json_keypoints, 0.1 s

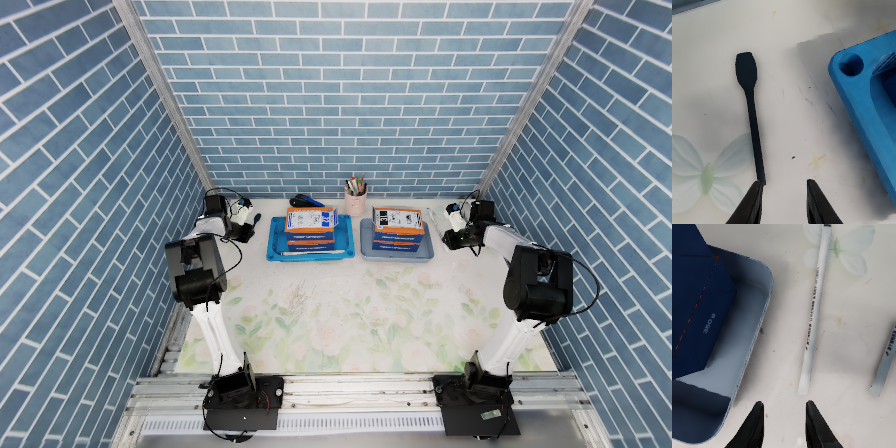R 459 -351 88, 54 13 -83, 27 -96 3, 29. L 510 383 73, 55 -21 -81, -34 -94 1, 29. Camera -131 69 876, 64 -1 -76, -1 -100 1
{"right": {"points": [394.4, -365.7, 187.4, 452.7, -327.1, 86.9, 465.8, -374.0, 88.2]}, "left": {"points": [443.8, 408.3, 169.8, 501.8, 360.5, 73.2, 518.4, 406.1, 72.8]}}

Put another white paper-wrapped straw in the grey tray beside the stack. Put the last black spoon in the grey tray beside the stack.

{"right": {"points": [405.7, -381.2, 167.6, 472.4, -347.5, 70.5, 479.5, -395.8, 70.9]}, "left": {"points": [450.2, 417.0, 160.5, 517.8, 378.7, 65.7, 527.7, 427.1, 66.2]}}
